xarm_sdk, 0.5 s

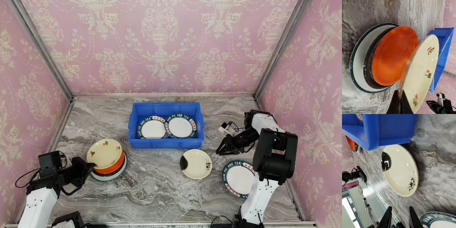R 304 -264 95, -13 71 -69, 12 -68 -72, 24. L 239 285 108, 63 -37 -68, 58 -35 73, 4. Camera -118 -49 887, 63 0 -78, 0 -100 -1
right.set_servo_cartesian([304.5, -264.5, 94.7, -133.6, 0.4, 10.0])
right.set_gripper_position(219)
left.set_servo_cartesian([239.1, 284.9, 108.0, 132.9, 0.0, 59.2])
left.set_gripper_position(37)

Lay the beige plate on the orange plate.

right.set_servo_cartesian([310.7, -262.8, 45.6, -134.1, -1.8, 9.9])
right.set_gripper_position(217)
left.set_servo_cartesian([246.3, 289.0, 74.6, 132.5, -2.7, 58.4])
left.set_gripper_position(0)
